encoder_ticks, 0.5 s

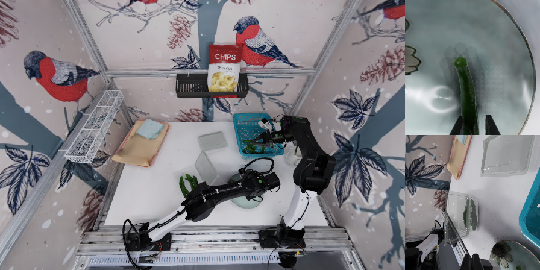R joints -8 117 109 -86 -62 -21, 398 -212 225, 10 89 -45, 22 -46 -86, 0. L joints -71 146 134 -62 -14 -93, 219 -205 38, 32 -16 -93, 37 -89 28, 21. Camera -107 60 898, 64 -1 -77, -2 -100 0
1956,3382,3288,1071,1345,1812,0,1243,3713,3570,1346,1885,985,21

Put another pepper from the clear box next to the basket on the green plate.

1956,3382,3288,1071,1345,1812,0,1233,3619,3573,1218,1887,966,23
